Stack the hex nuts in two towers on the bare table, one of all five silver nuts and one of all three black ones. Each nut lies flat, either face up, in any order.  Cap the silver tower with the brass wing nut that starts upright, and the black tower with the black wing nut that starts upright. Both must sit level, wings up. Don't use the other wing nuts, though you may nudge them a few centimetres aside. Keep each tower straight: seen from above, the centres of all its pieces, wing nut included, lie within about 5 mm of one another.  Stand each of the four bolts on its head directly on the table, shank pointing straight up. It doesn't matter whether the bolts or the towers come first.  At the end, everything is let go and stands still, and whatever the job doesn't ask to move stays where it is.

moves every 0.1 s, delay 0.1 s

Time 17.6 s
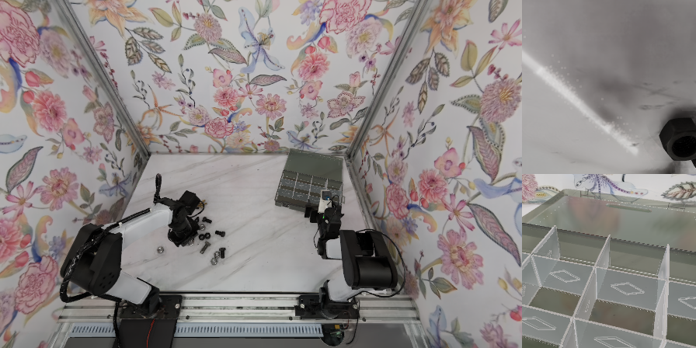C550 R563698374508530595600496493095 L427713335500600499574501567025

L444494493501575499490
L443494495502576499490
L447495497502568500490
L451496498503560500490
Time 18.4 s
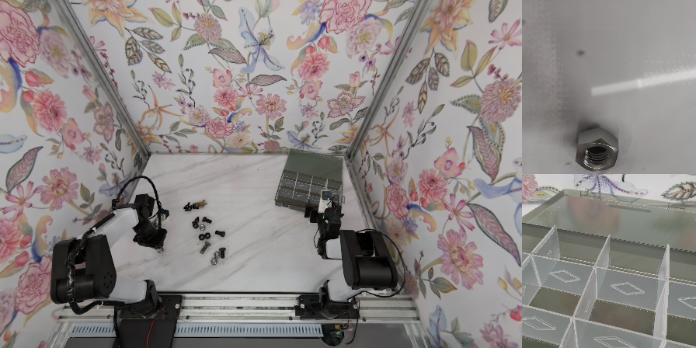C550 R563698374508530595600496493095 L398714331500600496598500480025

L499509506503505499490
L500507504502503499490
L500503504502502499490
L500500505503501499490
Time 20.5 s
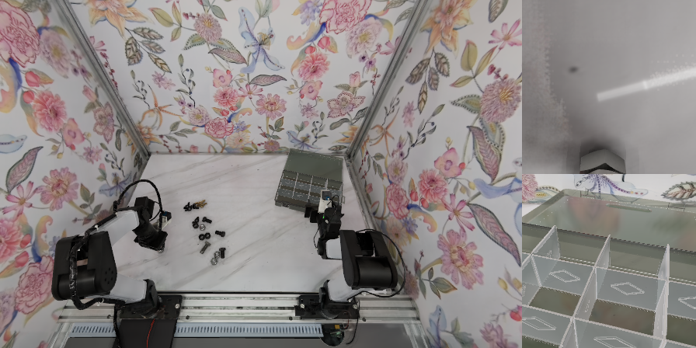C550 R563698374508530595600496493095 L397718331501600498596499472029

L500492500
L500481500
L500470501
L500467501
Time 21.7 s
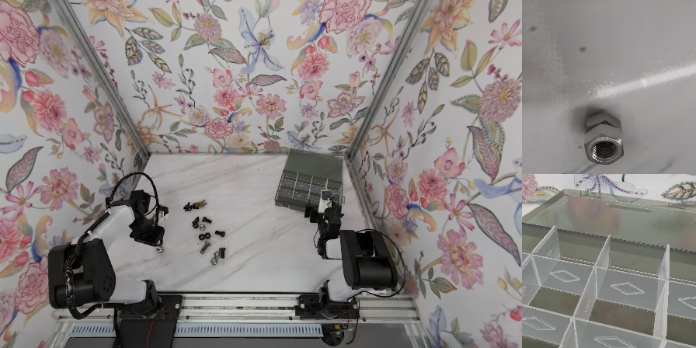C550 R563698374508530595600496493095 L397709332501600498596499472040

L500496501
L500498501
hold
hold
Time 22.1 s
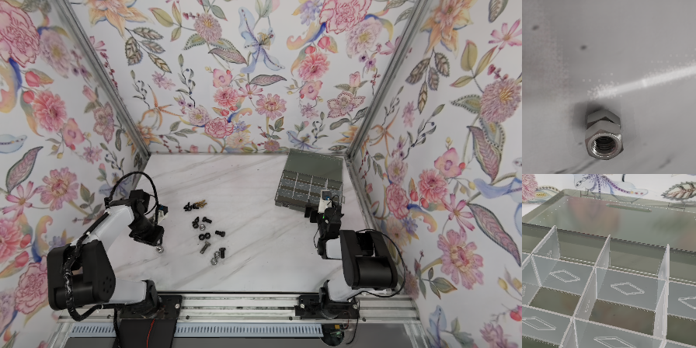C550 R563698374508530595600496493095 L397708332501600498596499472040

hold
L507498498500498500500
L514495496500497500500
L532495492500496500500
L547497488500496500500
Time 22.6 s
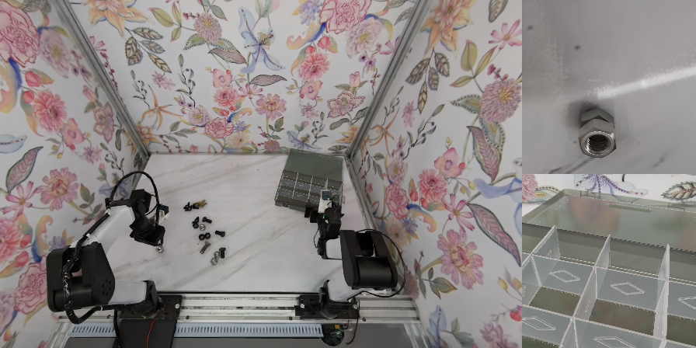C550 R563698374508530595600496493095 L400706331500600499596499472040

L565501483499497500500
L573505477498496500500
L578507474497497500500
L577507475497496501500
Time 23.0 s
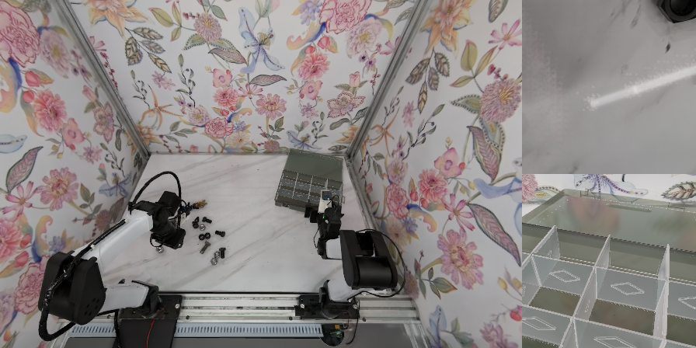C550 R563698374508530595600496493095 L422704328501600502593500463040

L571507480498497501500
L566505487499497501500
L550508494501497500500
L537512498501498500500
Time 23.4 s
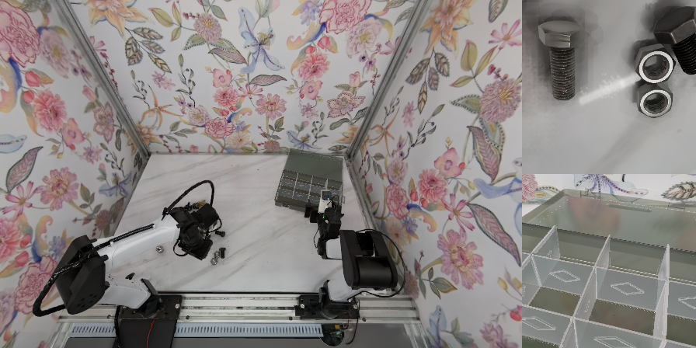C550 R563698374508530595600496493095 L446705319500600499590499456040

L519517500
L509518502
L504516502
L500516499500499502500
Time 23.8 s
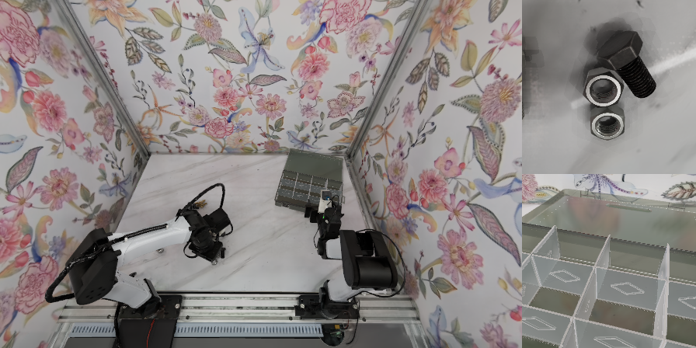C550 R563698374508530595600496493095 L453708319502600499590498457040

L497515497499499503500
L496513497499499504500
L497512497499499503500
L497511497499499503500
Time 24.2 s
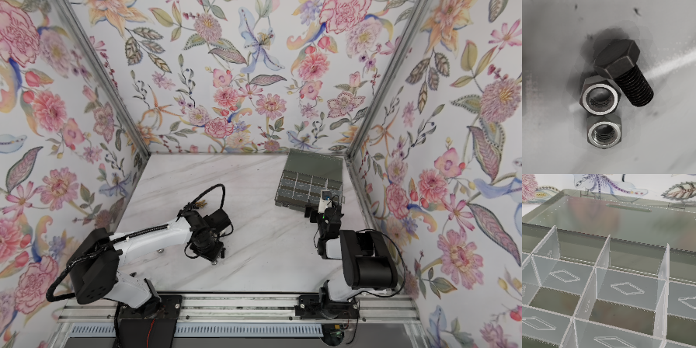C550 R563698374508530595600496493095 L453709319502600500591498458040

L496511497499500504500
L496511497499500504500
L496510498499500503500
L497506500
L498502501
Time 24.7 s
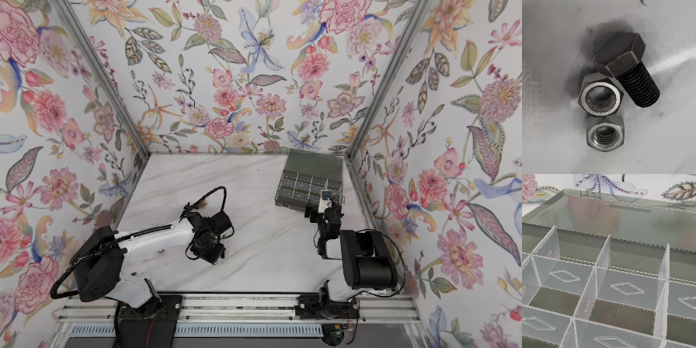C550 R563698374508530595600496493095 L452711318500600498591499457040

L499500502
hold
hold
hold
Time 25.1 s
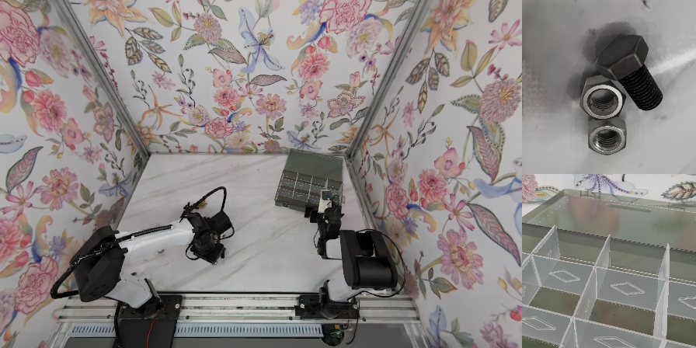C550 R563698374508530595600496493095 L452712318500600499591500458040

hold
L503508502501500499500
L506516504
L506522503
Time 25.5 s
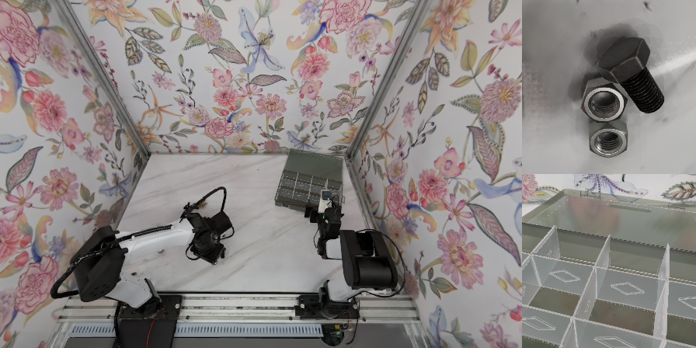C550 R563698374508530595600496493095 L452713319500600499591500458040

L506523502
L505519501
L504515501501501498500
L503510501
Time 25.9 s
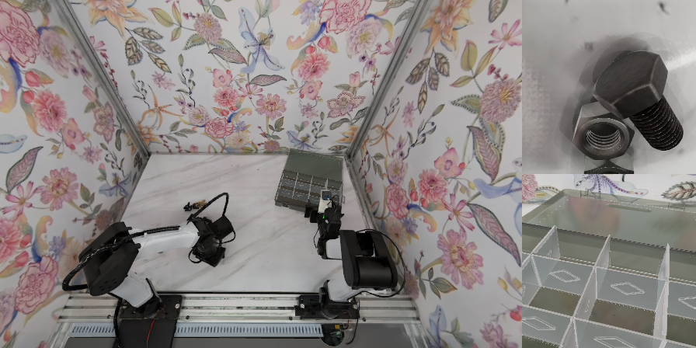C550 R563698374508530595600496493095 L452720318499600499591501458040

L502506501500501500500
L502503501
L502502501
L502500501
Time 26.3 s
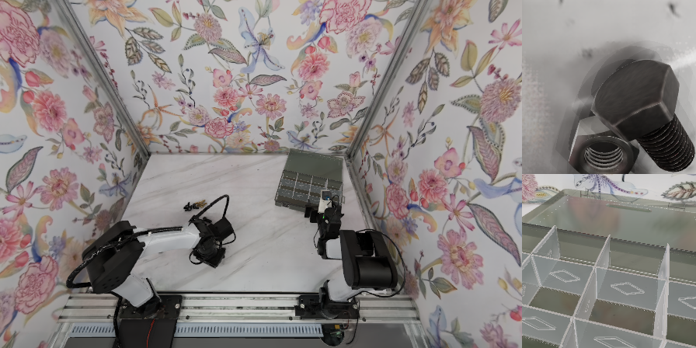C550 R563698374508530595600496493095 L452722318499600498591501458040

L503499501
L502499501
L502499501
L502499501
L502499501
L502499501
L502499501
L502499501
L502499501
L502499501
L502499501
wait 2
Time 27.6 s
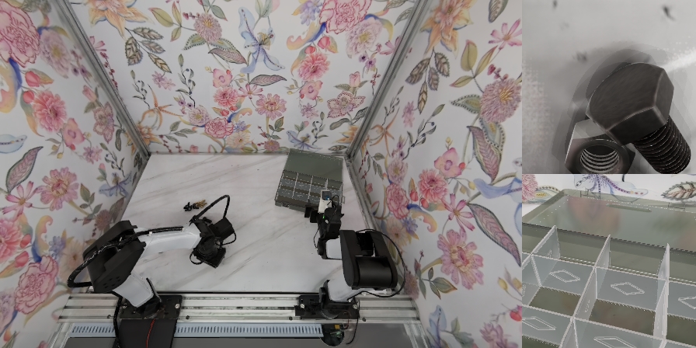C550 R563698374508530595600496493095 L453722318499600499590501457040

hold
hold
L500500500500500499476
L500500500500500500476
L497489497499500501487
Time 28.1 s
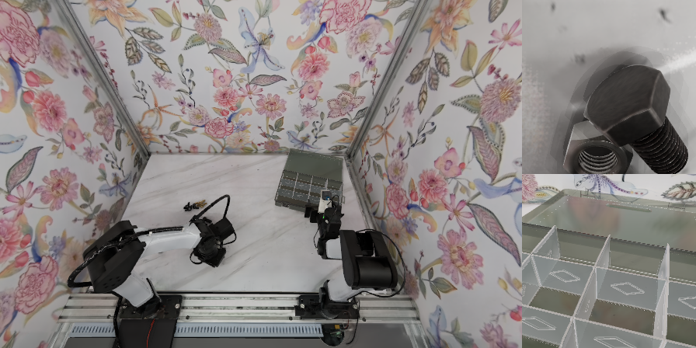C550 R563698374508530595600496493095 L453722318499600499590500457026

L493479494498500503494
L489469497498501502494
L484463499499502500494
L466469504500502499504
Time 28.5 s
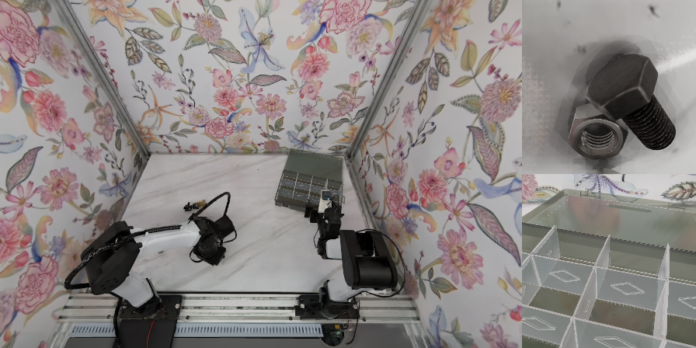C550 R563698374508530595600496493095 L453717318498600498590501456023

L449479507
L428490509499500501500
L414499506498501502500
L408501505498501502500
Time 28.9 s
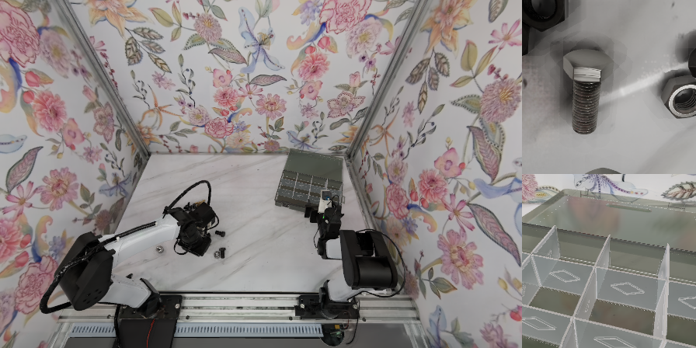C550 R563698374508530595600496493095 L437710325501600501592499460023

L410501507498501501500
L421501507499501501500
L430502506499501500500
L451504503499502500500
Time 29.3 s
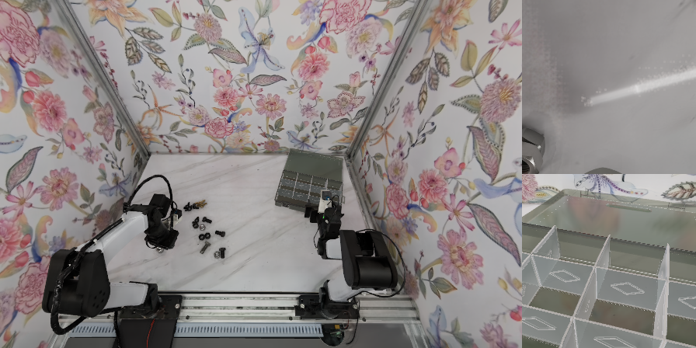C550 R563698374508530595600496493095 L408710330500600501596500471023

L467506505500501500500
L485507505
L494509506
L498509502501500499500
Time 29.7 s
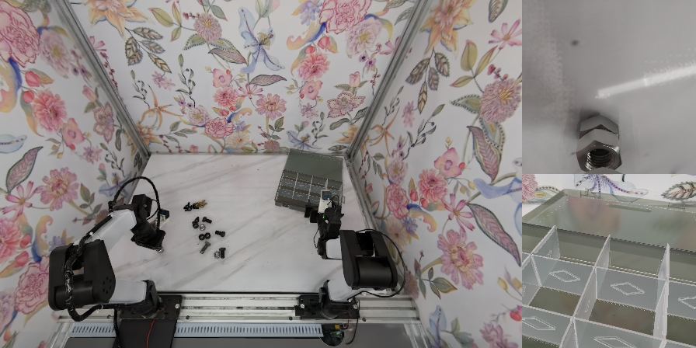C550 R563698374508530595600496493095 L397712330500600499596500472023

L500510498
L500509494
L500507493
L500505494
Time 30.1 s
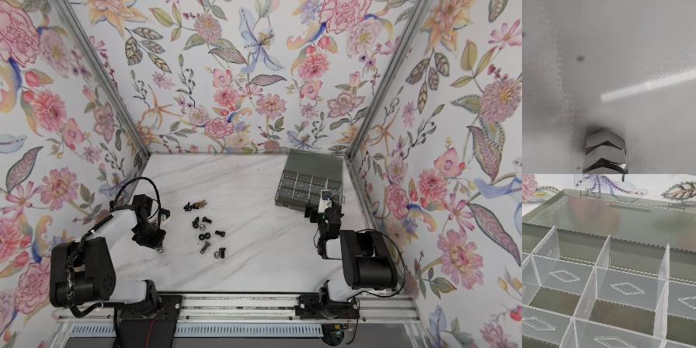C550 R563698374508530595600496493095 L397714331499600500596500471023

L500504495
L501504494
L501504494
L501503495
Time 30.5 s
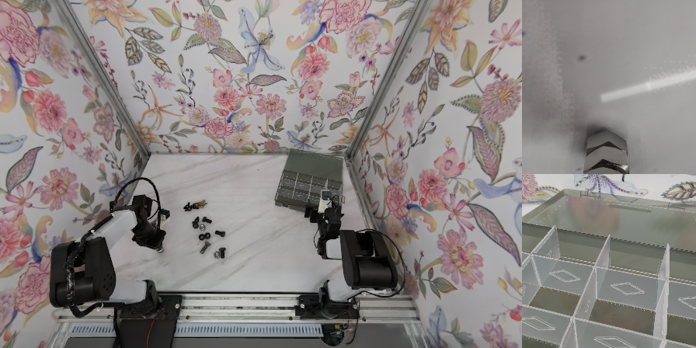C550 R563698374508530595600496493095 L397714331499600500596501471023

L500501497
hold
hold
hold
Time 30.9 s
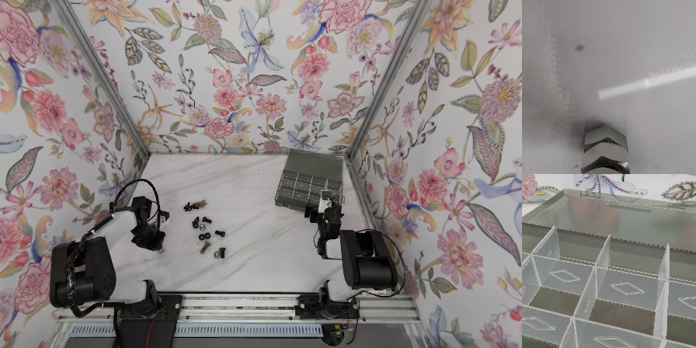C550 R563698374508530595600496493095 L397715330500600498596500472023

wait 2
L501500501500500499516
L500501500500500500516
L500496500500500500511
L500491500
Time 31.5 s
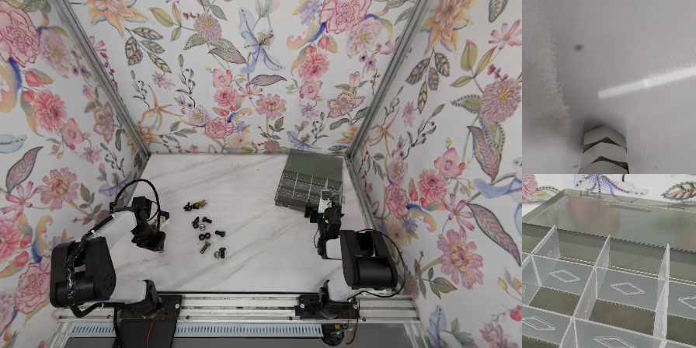C550 R563698374508530595600496493095 L397715330500600498596500472038

L507483497499503500500
L514475494498506499500
L533472496499515500500
L550474498500523500500
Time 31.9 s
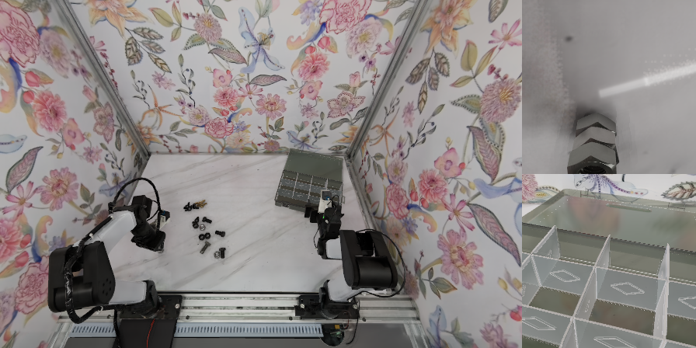C550 R563698374508530595600496493095 L398713329500600498596500470039

L569483496500532500500
L577490495500535500500
L583494494500538499500
L584496495500539500500
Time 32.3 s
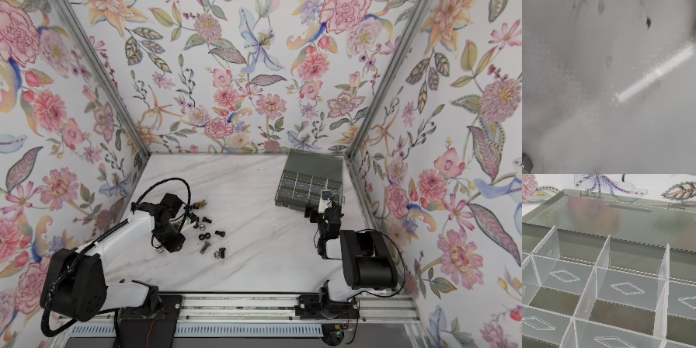C550 R563698374508530595600496493095 L421707327499600500574500433039

L579498497500535500500
L574498499500533500500
L557502502501524499500
L544506503502518498500
